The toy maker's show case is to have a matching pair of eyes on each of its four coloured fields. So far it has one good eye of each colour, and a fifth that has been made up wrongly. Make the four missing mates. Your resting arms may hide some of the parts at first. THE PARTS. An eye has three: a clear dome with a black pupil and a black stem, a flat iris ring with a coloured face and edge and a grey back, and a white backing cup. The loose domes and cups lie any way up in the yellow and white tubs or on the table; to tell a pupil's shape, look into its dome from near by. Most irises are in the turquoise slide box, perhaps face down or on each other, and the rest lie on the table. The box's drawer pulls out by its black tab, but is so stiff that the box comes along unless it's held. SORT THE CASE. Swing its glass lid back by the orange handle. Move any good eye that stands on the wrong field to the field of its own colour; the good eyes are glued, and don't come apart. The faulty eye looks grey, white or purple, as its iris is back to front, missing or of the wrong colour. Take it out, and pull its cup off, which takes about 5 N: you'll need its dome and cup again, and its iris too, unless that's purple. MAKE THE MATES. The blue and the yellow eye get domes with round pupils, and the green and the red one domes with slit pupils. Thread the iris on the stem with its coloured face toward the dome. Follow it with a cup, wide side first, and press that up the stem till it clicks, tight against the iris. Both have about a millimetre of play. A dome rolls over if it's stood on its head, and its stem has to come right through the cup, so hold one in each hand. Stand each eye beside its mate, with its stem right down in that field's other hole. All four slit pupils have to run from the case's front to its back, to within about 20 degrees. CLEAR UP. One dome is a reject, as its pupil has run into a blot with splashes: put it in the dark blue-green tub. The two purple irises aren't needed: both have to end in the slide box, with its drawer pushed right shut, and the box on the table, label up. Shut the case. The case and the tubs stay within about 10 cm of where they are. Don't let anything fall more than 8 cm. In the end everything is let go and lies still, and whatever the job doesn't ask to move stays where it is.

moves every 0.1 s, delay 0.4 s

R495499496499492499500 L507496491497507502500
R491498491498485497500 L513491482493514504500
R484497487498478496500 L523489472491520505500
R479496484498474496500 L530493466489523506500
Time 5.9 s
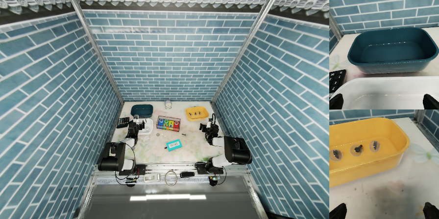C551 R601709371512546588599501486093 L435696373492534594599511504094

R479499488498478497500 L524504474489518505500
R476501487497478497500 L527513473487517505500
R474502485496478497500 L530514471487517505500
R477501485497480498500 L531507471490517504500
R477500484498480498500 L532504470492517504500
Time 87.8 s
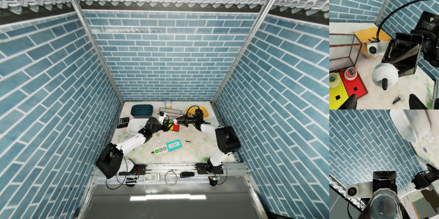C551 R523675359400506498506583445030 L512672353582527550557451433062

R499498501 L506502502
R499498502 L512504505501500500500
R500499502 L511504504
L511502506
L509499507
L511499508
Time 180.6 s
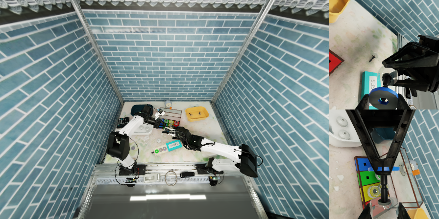C551 R512675343452545575536432564030 L502672345592536487514437424033

L509502499
L510502499
L509502500
L509501500
L509501500
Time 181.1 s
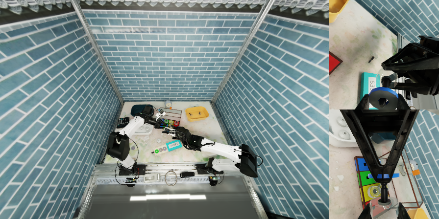C551 R512675343452545575536432564030 L503672344592536487514436424033

L509502499
L507501500
L505500501
L504499501
L503500501
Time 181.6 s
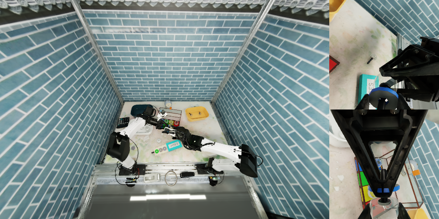C551 R512675343452545575536432564030 L507673343592536487514436424033

L503500501
L502500501
L502500501
hold
hold
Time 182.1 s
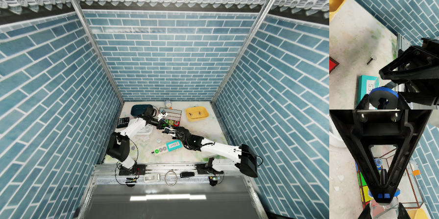C551 R511675343452545575536432564030 L508673343592536487515436425033

hold
hold
hold
L500500501501500500519
L500500500501500500519
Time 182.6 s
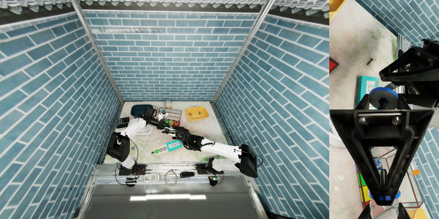C551 R512675343452545575536432564030 L508673343592536487515436425033

L500500500501500500514
hold
hold
hold
L488498503
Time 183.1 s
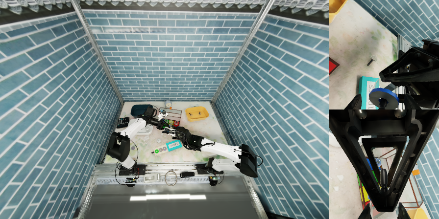C551 R512675343452545576536432564030 L508673344593536488515436424051

L477495506
L468491508
L464488510
R512500500 L472497503498501506500
R525500500 L479509495495500514500
R535499500 L485518490495499520500
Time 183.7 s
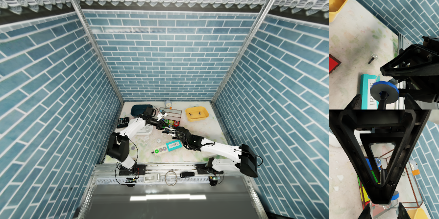C551 R512675343452545576536432564030 L505673344592537489516438423051

R537498500 L485524491496497524500
R523501499500498497490 L486529490497497526500
R509506497499497495490 L486529490499496527500
R500509497498496495490 L486531489499495528500
R499510498498497495490 L485534487499494528500
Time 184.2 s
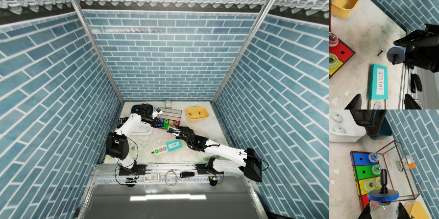C551 R520674344453543577540433562030 L495672346587548492526441423051

R499509498499497496490 L485540486498493529506
R499508498499498496490 L485542487498492529506
R500508499499499496490 L486542490499492528500
R500505500 L486540493500492528500
R500503501 L487539494501491528500
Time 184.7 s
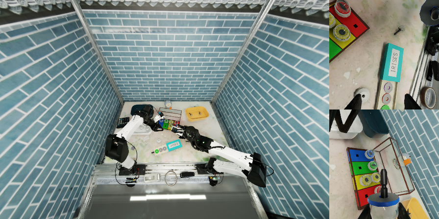C551 R524673344452543577539432562030 L492683342568573495544453423052

L488537496502491526500
L488529499501492520500
R500498500 L488527500500492519500
R500498501 L489526501500493518500
R500498501 L491527498499494518500
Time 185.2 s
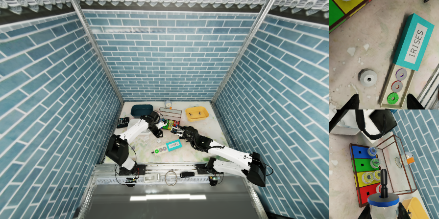C551 R524675343453545576536431563030 L490697335541591497560471425057

R500498501 L491524497498495516500
R499498500 L491521499498494515500
R499498500 L491518499498495514500
R499498500 L491517498498495514500
R499498500 L492515498498495513500
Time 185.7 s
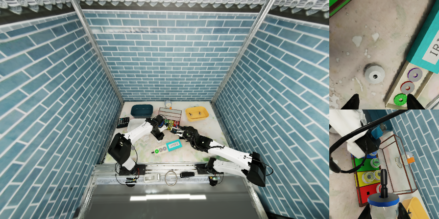C551 R524675343453546576536431563030 L489704334522598501567486427057

R499498500 L492514498498495513500
R499498500 L492512499498496512500
R499498500 L493509500498496510500
R499498500 L493505501498497507500
R499498500 L494503501498497506500
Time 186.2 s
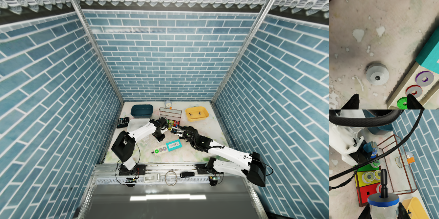C551 R524675343453546576536431563030 L488710333510599502571494430057

L494503500498498505500
R500498501 L494503500498498505500
L494504499498498505500
R500498501 L495503499498499504500
L497502499498499503500
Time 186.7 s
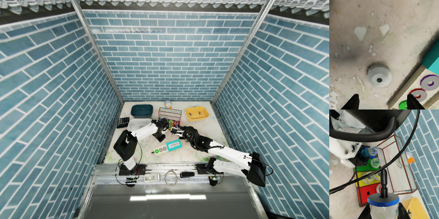C551 R524675343453546576536431563030 L488711333505600503572499431057

L498500499
hold
hold
hold
hold
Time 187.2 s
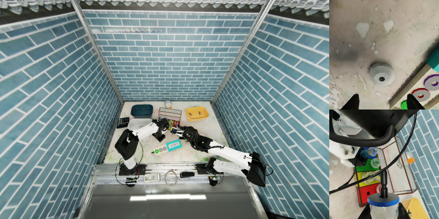C551 R524675343453546576536431563030 L486712333501600501573500432057

hold
L499508500
L498516499500502499500
L497522499
L497525498
L500522500500503499500
L501515501501503499500
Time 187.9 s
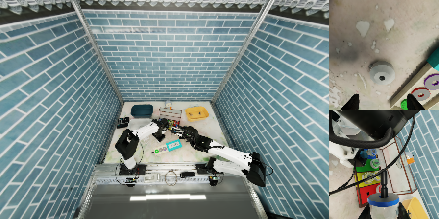C551 R524675343453545576536431563030 L486712333500600501573501432057

L502512502501503499500
L501512501501503499500
L500514500
L499515499
L499515500
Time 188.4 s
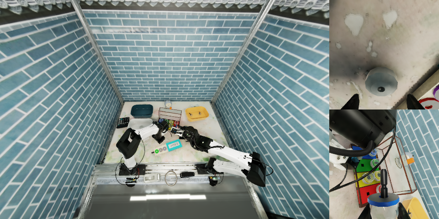C551 R524675343453545576536431563030 L485719332499600500573500432057

L499512500
L499509500
L499506500
L498506500
L499505499
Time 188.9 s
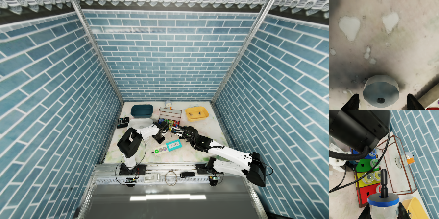C551 R524675343453545576536431563030 L485722332500600500573500431057

L499503499
hold
hold
hold
hold
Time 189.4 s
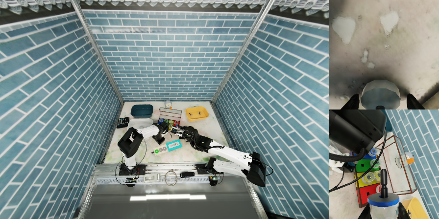C551 R524675343453545576536431563030 L485724332500600501572501430057

L500500499500499500492
L500500500500499500492
L500499500500499500484
L500499500500499500484
L501499500500499500484
L501499501500499499484
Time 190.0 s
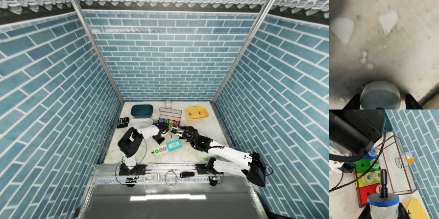C551 R524675343453545576536431563030 L485724332500600501571501430052

L501499501500499499492
L501499501500500499492
L501499500500500500492
hold
hold
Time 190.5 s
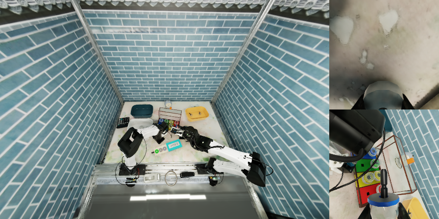C551 R524675343453545576536431563030 L485724332500600501571501430040

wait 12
R501499502505493501490 L500488501
R503497504510488501490 L501475502
R504498508515482501490 L504469503504500493490
R502500509517479500490 L504468502508500487490
R497498513519475500490 L504467501510500482490
R492496515521473501490 L506468503511500479490
R489499516521472501490 L511468507512501478490
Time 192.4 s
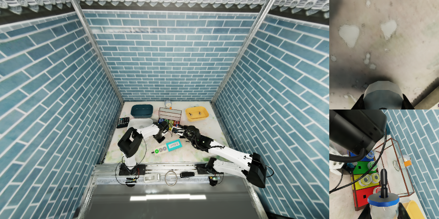C551 R525674346449541576535429562030 L487721334501600502571501430040

R488501514521472500490 L515467509513503477490
R487499510522471501490 L518464511513503477490
R486496507523471501490 L520461512514503476490
R485495502523471502490 L521460513514503476490
R484492498523472502490 L521459512515503476490
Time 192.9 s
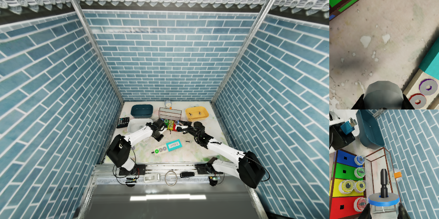C551 R528675355435528571525420554030 L488710335519597513573495432040

R486487494519479502490 L522458514515503475490
R490486491515486502490 L523457514515503475490
R494489490510491501490 L524457515515502474490
R497496493505495500490 L524457515516502474490
R499502495502497499490 L523458515516502474490
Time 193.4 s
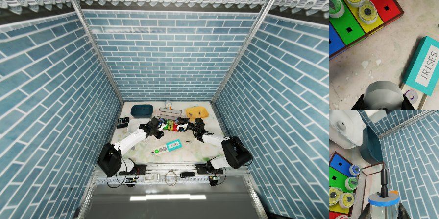C551 R525678362417515554513411544030 L493696339543586527570487430040

R500504497 L522459515516502475490
R500504498 L518464513514501479490
R501505499 L516467511514501480490
R501505499 L514469510514501481490
R501505500 L513470509514502482490
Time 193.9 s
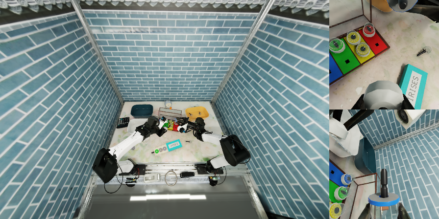C551 R523674361411506545511406533030 L500685343563567538565480427040

R501505500 L511471508513502484490
R501505500 L511471507513502485490
R500504499 L510475507512501485490
R500504499 L509479506511501485490
R500504499 L509481505511501485490
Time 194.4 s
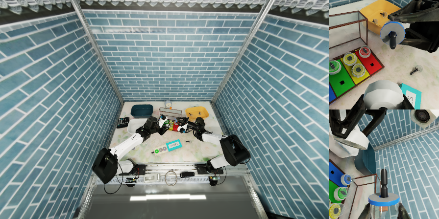C551 R523674361410505544510406532030 L506679347575549545561475425040

R500504499 L509483505510501487490
R500504499 L507484503509502490490
R500503500 L505484501508502493490
L503486500507502495490
L502490499505502496490
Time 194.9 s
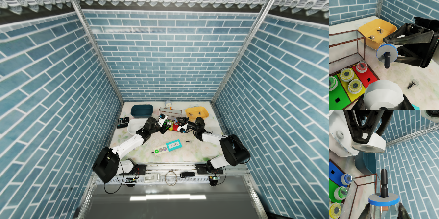C551 R523674361411506544510406532030 L508675350580535549558473423040

L502491498505502496490
L502492498505502497490
L501493499504501497490
L501494499503501498490
L500495499
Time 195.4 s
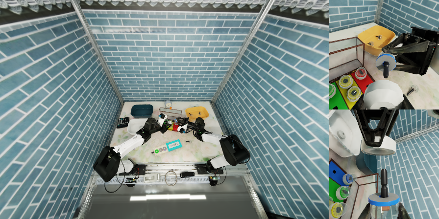C551 R523675360411506544510406533030 L509673351582530550557473422040

L500497499
hold
hold
hold
L503500502
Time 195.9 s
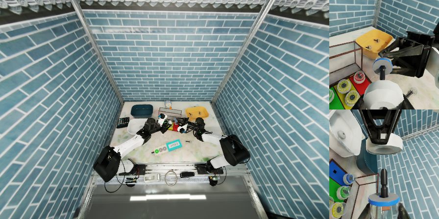C551 R523675360411507544510406533030 L510671350583526549555474421040

L506502504
L507502506499500501490
L506503507
L507502508
L509500508500500500490
L511499509500501500490
L511498509
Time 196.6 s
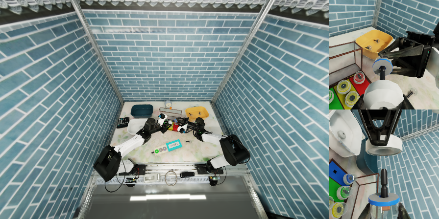C551 R523675360411507544510406533030 L510672351583526549555474421040

L509496507
L507494505
L506494504
L506494504
L506495504
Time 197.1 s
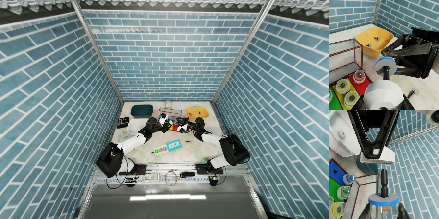C551 R523675360411507544510406533030 L512674352583528549555473421040

L506495504
L505496503
L503498501
hold
hold
hold
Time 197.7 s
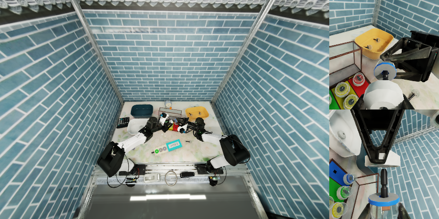C551 R523675360411507544510406533030 L513673353583527548555474420040

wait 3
L501501501
L502502500
L503502501
L503501501
L502500503
L502500503
L503499504
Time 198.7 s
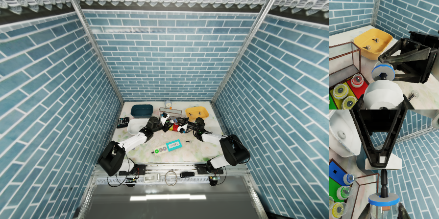C551 R523675360411507544510406533030 L514673353584527548554474420040

L503500504
L503500503
L503501503
L503501502
L504501502
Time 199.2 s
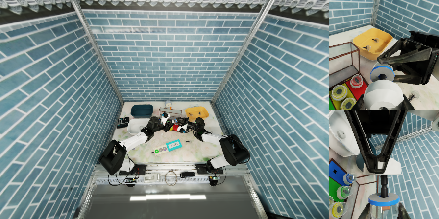C551 R523675361411507545510406533030 L515673354584527548554474420040

L504502502
L505502503
L507502504
L508503504
R498498498 L509503503
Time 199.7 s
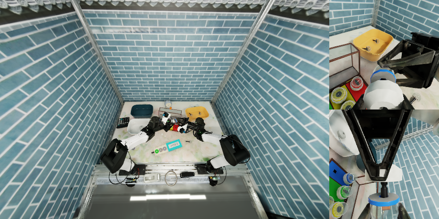C551 R523675361411507545510406533030 L517674355583527548554474420040

R497498496 L509503503
R497498496 L509503503
R497498497 L509503503
R498498497 L508503503
R499498498 L508502504
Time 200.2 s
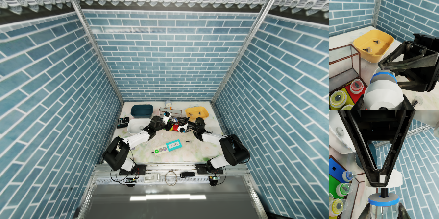C551 R524675362412507547510406534030 L519674357583527549555474420040

R499498498 L508502504
R498498498 L507502502
R497498496 L505502501
R496498495501497500490 L505502499
R496498495501497500490 L505502499
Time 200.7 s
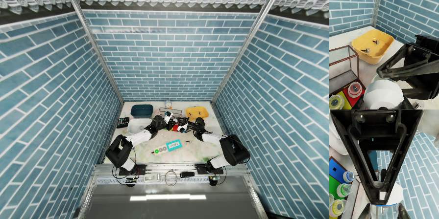C551 R524675362412507546510407534030 L522675358583527548555474420040

R496498495501497500490 L505502499
R496498495501497500490 L505502499
R496497495501497500490 L504502499
R496497495501497500490 L504502499
R495497495501497500490 L503500499
R495497495501497500490 L501499499
R496497495501497500490
R496497495501497500490
R496497495501497500525
R496498495501497500525
R498498498501498500517
R503497503
R507498508502504500500 L499501501
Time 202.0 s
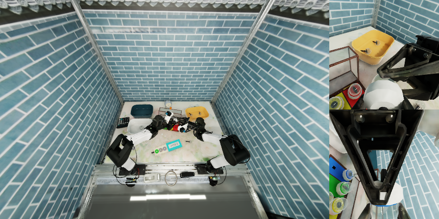C551 R524676362412507547510407534034 L522675359583527548555474420040

R507499508502505500500 L499501501
R515500506501505500500 L499501501
R523501505501504499500
R521503502500503499500
R518508497
